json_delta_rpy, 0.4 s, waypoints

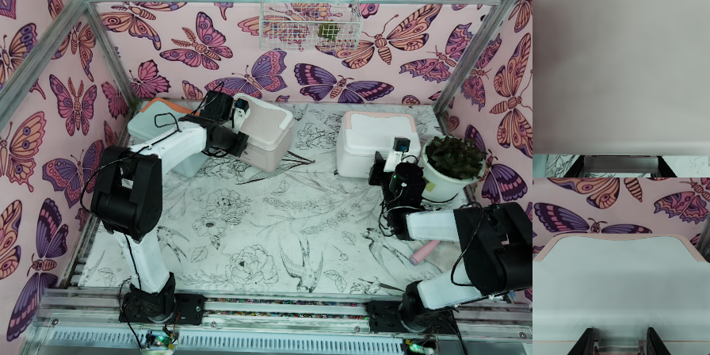R 394 -270 145, 98 -6 -21, -6 -100 1, 41. L 447 147 123, 53 -27 -81, -46 -89 -1, 42. Camera -161 37 842, 56 3 -83, 4 -100 -1

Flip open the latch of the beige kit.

{"right": {"position": {"x": -1.0, "y": 0.0, "z": 0.0}, "rotation": {"roll": 0.0, "pitch": -0.1, "yaw": 0.0}}, "left": {"position": {"x": -40.3, "y": 5.4, "z": -6.8}, "rotation": {"roll": 7.4, "pitch": 14.0, "yaw": 7.7}, "grip": 0.00}}
